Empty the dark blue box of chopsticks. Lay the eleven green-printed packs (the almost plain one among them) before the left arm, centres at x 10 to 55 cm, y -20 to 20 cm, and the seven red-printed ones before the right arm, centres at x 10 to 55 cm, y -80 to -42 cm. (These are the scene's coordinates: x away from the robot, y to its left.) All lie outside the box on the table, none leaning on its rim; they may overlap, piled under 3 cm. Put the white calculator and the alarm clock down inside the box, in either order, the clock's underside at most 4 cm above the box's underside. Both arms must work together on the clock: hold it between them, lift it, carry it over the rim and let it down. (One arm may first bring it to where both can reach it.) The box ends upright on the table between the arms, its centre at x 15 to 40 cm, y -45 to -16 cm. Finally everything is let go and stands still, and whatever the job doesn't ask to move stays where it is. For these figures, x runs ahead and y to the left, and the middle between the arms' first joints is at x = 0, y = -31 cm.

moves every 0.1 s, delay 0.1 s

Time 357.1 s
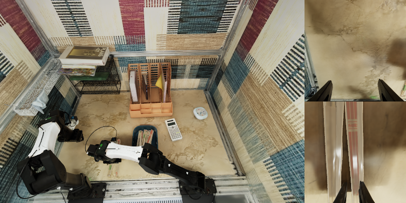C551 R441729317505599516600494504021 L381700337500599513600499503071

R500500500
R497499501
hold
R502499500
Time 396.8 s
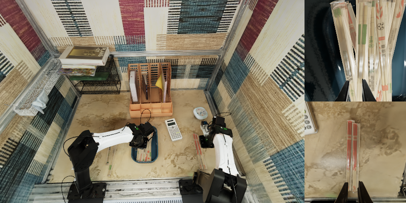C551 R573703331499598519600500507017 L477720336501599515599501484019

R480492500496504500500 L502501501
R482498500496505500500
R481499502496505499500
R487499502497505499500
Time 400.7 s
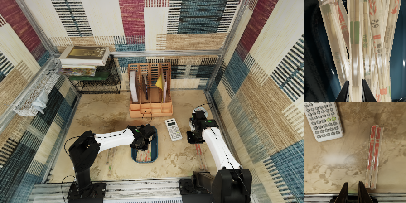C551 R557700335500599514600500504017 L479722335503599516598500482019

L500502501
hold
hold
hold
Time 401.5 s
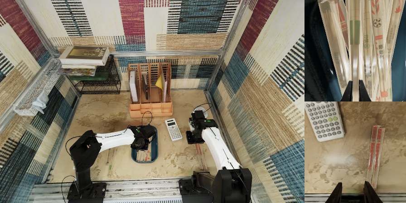C551 R555701335499599513600500506046 L479723335502599516599500483009

R476501505500504500513 L501469500500501500492
R481500506501506500507 L502455501501501500492
R488500505501506499500 L501458501
R485500506501505499500 L493454498
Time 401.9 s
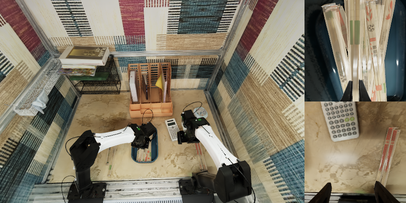C551 R545701335499599511600501507069 L481717336502599516599500483009

R481500506501505499500 L486450496
R480501506501504499500 L485450496
R476501507501504500500 L477456497
R473501508501505500500 L467467497
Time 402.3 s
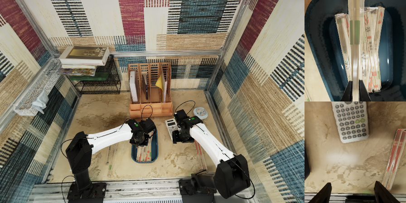C551 R538701336499599510600500507069 L478706336503599517599500483009

R468501509502505500500 L458476496
R467501509502505500500 L455483494
R468501508502505499500 L456489493499501500492
R468501509501506499500 L458492494499500499492
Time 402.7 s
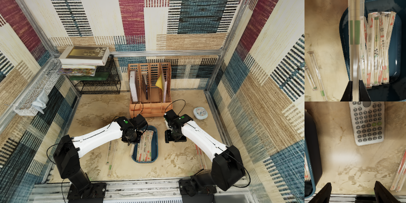C551 R528702337499600510600500507069 L467701336502598517599501486009

R467502509501506499500 L460496494499498499492
R468502509501506499500 L463498494499497498492
R468502508501505499500 L465501494500496497492
R468502508501505499500 L466503495500496497492
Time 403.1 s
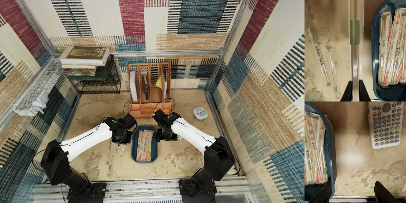C551 R514702339500600509600500506069 L451702335498599515600504492009

R468502507501505499500 L467504497501496496492
R469503506500505499500 L469505498502496496492
R470503505500504498500 L471508498502495496492
R471503505500504498500 L473511498502495496492
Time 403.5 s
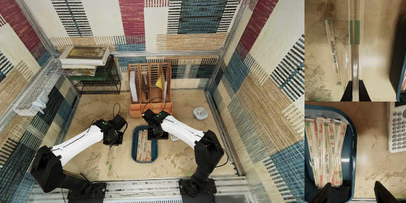C551 R502702341498599510600501505069 L439706334496599515600504501009

R471504504499504497500 L475515499502498496492
R472504504499504497500 L476518500502500496492
R472504504499504497500 L480520501502502495492
R473504503499504496500 L483522502503504495492
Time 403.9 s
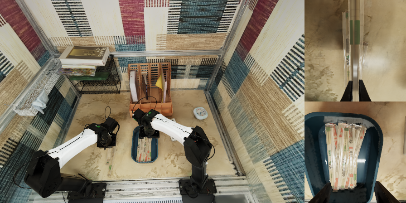C551 R489702343497599510600502504069 L428713333494599513600505508009

R485504501499503496500 L493513503504505495492
R497504500499503496500 L496512504505505495492
R507504499499503496500 L498510507505504495492
R508503500499503496500 L495513505504503496492
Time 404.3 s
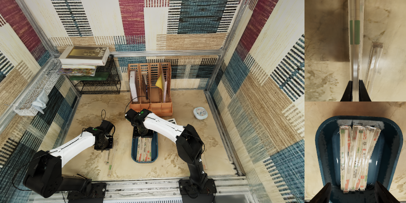C551 R484703343498600509600502503069 L424720333496599514600504506009

R507503501500502497500 L498508504503503496492
R506503501500502497500 L500508503503504496492
R506503502500501497500 L500508503502503496492
R505503501 L499510500501503497492
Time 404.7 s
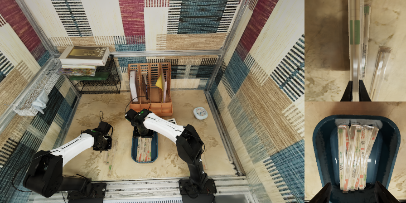C551 R484703343499600509600500502069 L422723333497599516600503506009

R504503501 L499509500501503497492
R502502501 L500508500501503497492
R501501500 L499508500501502497492
L499508500501502497492
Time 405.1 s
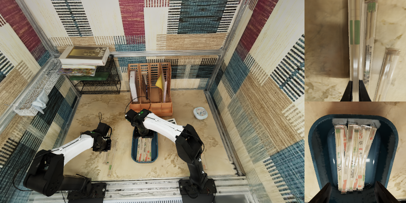C551 R485703343501600509600499502069 L420725333497599516600503506009

L500507500500502497492
L502504500500502497492
L504502500501502497492
L504500500501502497492
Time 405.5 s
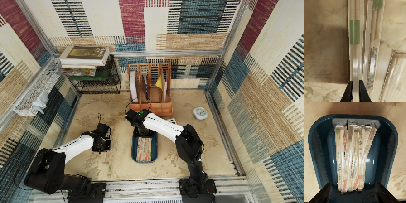C551 R485703343501600509600499502069 L419727334497599516600502506009

L504500499500502497492
L504500499500502497492
L503500499
hold
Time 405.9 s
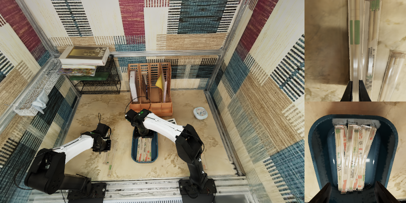C551 R485703343501600509600499502069 L420727334498599516600501505009

hold
hold
hold
hold
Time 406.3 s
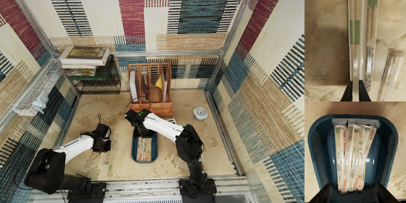C551 R485703343501600509600499502069 L420728333500599515600500504009

hold
hold
hold
hold
hold
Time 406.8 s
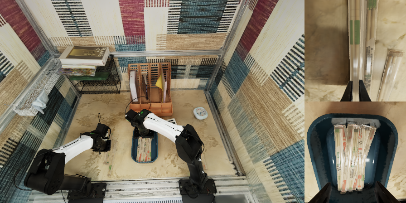C551 R485704343501600509600498502069 L420727333500599516600500504009

R503503491502500500460 L499500499500500501514
R507506481503500500460 L499500500500500501510
R510506474505500501468 L499500500500500501508
R504497474509499505488
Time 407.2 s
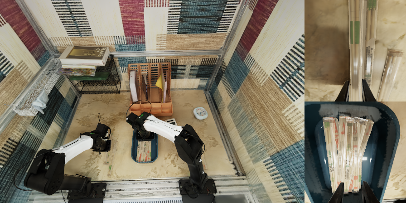C551 R490710337508600506600492503025 L420727334500599516600499504019

R498495482510500507493 L499485500
R495499490510500507500 L500470500
R494503496508501506500 L500462501
R494509500507501506500 L501455502
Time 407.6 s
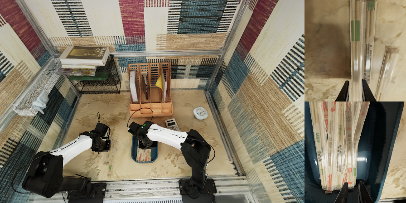C551 R492713330506599511600493504018 L421721334500598518600499504019

R493510502506501506500 L500455498
R491508504506501506500 L499460494497500501500
R489511505505501506500 L506462495496500501500
R489513506505500506500 L512467496495500502500
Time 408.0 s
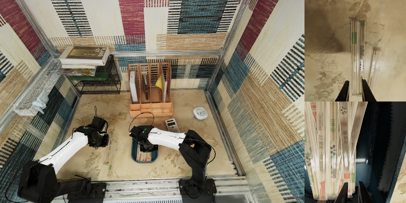C551 R493718329506599512600494504018 L421709335501598519600499504019

R491513505504500505500 L514474498496500502500
R492508504504500504500 L515484499495499502500
R491503504503500503500 L514493499494498502500
R492500504503500502500 L515496501494498502500
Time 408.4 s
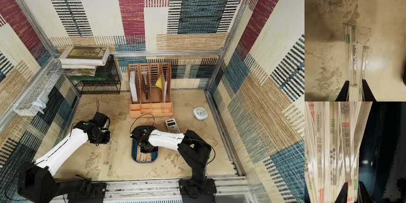C551 R492722329503599514600497503018 L426701336501598519600499502019

R494500503 L511496502496498501500
R494499502 L509496503498498501500
R494499502 L509498503
R495499502 L510499503
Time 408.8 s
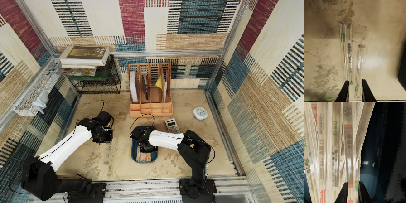C551 R492722330502599515600498503018 L429700336501599516600499502019

R497499502 L511499505498499501500
R498498502 L510498505
R498498502 L510497506
R498498501 L509498504
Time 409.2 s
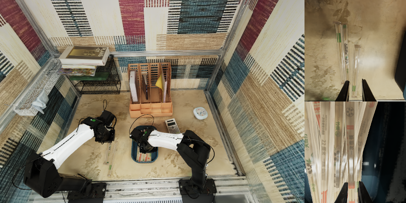C551 R491722330502599516600498503018 L432701337501599515600499502019

R498498501 L506498503
R498498501 L503499502
R498498501 L502498503
L502499503
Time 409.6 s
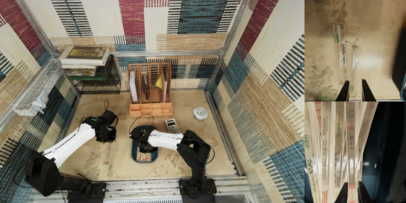C551 R491722330501599516600498503018 L434700337501599515600498502019

L502499503
L501499502
hold
hold
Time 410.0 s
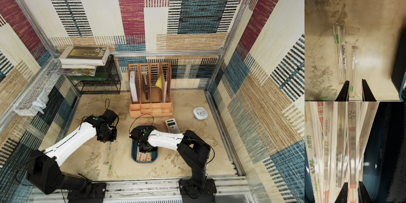C551 R491722331501599517600498503018 L434700338500599514600499503019

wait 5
R501504499
R500507498
R500508498
R500510498
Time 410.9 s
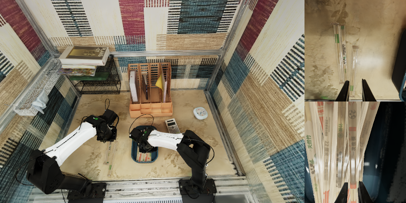C551 R490722330501599516600498503018 L434700338500599514600500503019

R501512498
R502513498
R504512497
R504509497
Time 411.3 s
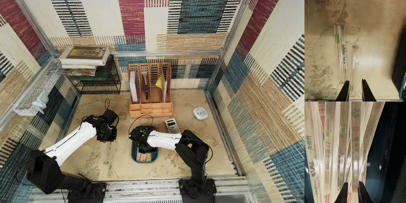C551 R490724330501599517600499504018 L434700338500599514600500503019

R504506497
R504505497
R504506497
R504504498
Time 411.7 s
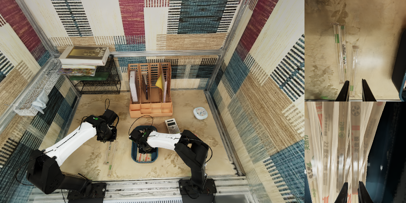C551 R490725330501599517600499503018 L434700338500599514600500503019

R502502499
hold
hold
hold
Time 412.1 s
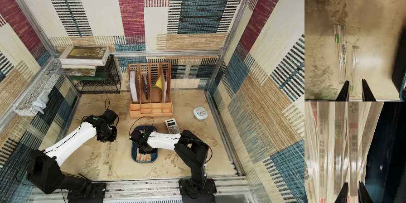C551 R490726330501599517600499503018 L434700338500599514600500503019

R501500500499500500482
R500499500499500500482
R500499500499500500492
R500499500499500500492
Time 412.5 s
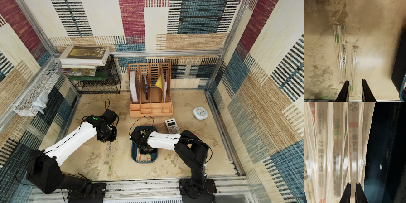C551 R490726330501599516600498503009 L434700338500599514600500503019

R500499500499500500492
R500484500
R500469500
R499455501
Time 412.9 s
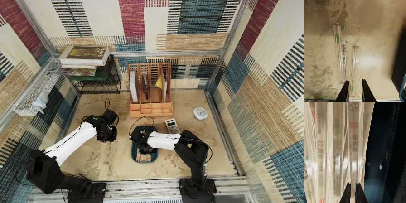C551 R491725330502599516600498503008 L434700338500599514600500503019

R498457502
R502452500 L508501500499501500540
R507451498 L516501501499501500540
R509449498 L521501501499500500533
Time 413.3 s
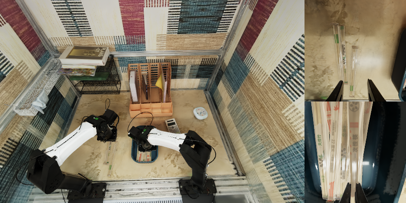C551 R490715330502599516600498503008 L435700338500599514600500502047

R518455498 L525502501499499500512
R529464497 L527502502499498501506
R538474495 L530502502
R542482495 L530502502499497501500
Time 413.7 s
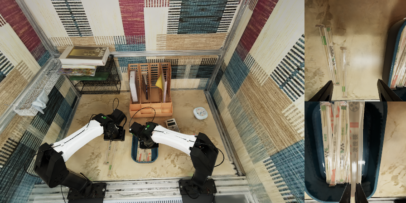C551 R496703330500599517600499502008 L447701340501599513600499499069

R542488493 L528503501499496501500
R540490494 L528502501499496501500
R539493494499497501492 L528503500498496502500
R537495495499497502492 L528503500498497502500
